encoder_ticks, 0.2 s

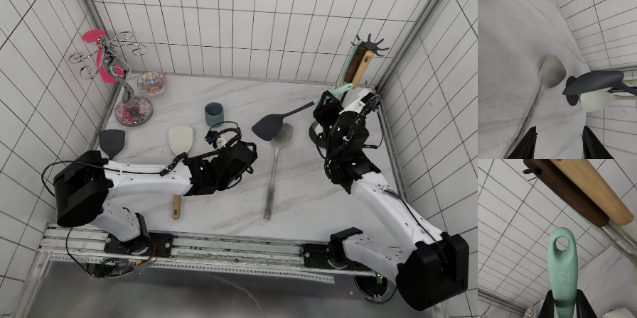R joints 22 59 40 17 21 50, 362 -222 311, 100 2 -2, 0 -65 -76, 17. L joints -63 82 47 1 -32 -89, 261 -12 166, 79 -39 -47, 24 -51 83, 44. Camera -190 8 867, 51 1 -86, 6 -100 3
2299,2715,2508,2243,2281,2621,17,1329,2984,2588,2060,1680,1031,44

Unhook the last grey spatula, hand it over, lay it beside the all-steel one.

2409,2798,2489,2357,2481,2778,0,1328,2974,2539,2227,1588,1002,44
